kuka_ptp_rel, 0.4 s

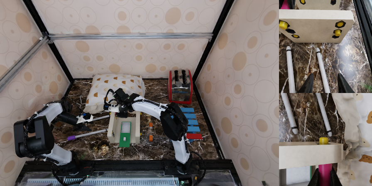R joints 50 114 91 -39 -6 -41, 305 77 119, 23 42 -88, 97 -2 24, 19. L joints 15 88 53 -71 42 112, 213 243 115, -3 -71 -71, -100 3 1, 40. Camera -151 -56 866, 64 -1 -76, -1 -100 0

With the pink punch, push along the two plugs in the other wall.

R: PTP_REL {A1 -1.16, A2 -2.50, A3 -3.55, A4 0.31, A5 -0.21, A6 -1.00}
R: GRIP(7.1)
L: GRIP(39.9)
